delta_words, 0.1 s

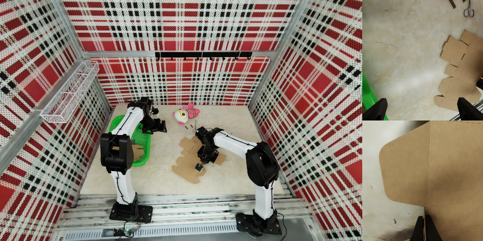R 156 813 388, -7 99 -11, -82 1 57, 2. L -120 706 528, 39 91 12, 92 -37 -14, 87. Camera 855, 1 75 66, 100 -2 0

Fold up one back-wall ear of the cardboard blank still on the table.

R right 2 down 14 near 10 tipnear 4 ccw 2 tipright 2 close 2 L right 0 tipaway 0 open 1
